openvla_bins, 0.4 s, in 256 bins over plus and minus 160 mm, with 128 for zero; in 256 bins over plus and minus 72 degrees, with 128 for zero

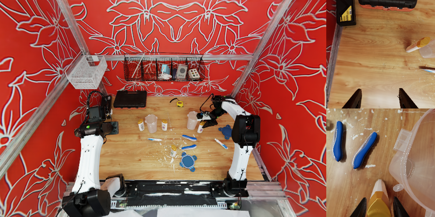R 279 113 925, -49 63 60, -18 -75 64, 38. L -288 111 750, -6 11 99, 100 -7 6, 51. Camera 873, 0 -65 -76

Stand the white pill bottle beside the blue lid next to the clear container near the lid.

128 128 128 128 128 128 44 128 128 128 128 128 128 141
